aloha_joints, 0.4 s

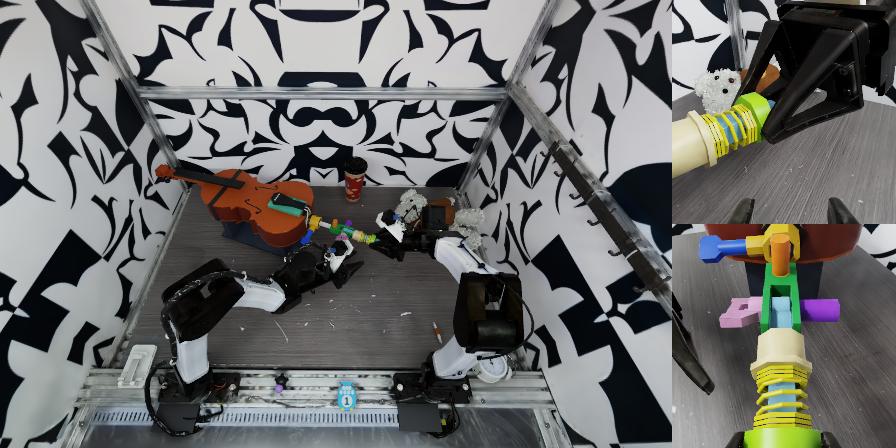R joints -1 92 60 -23 -58 -52, 365 -165 169, 31 85 -43, 94 -35 0, 33. L joints -49 110 48 56 10 2, 310 -108 156, 50 -86 -12, -87 -50 -1, 35. Camera -137 -39 897, 61 -1 -79, 0 -100 1
[-0.858, 1.912, 0.844, 0.972, 0.181, 0.035, 0.39, -0.010, 1.614, 1.040, -0.403, -1.017, -0.900, 0.38]

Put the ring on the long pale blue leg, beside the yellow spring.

[-0.858, 1.912, 0.844, 0.972, 0.181, 0.035, 0.40, 0.015, 1.503, 0.863, -0.107, -0.917, -0.943, 0.00]
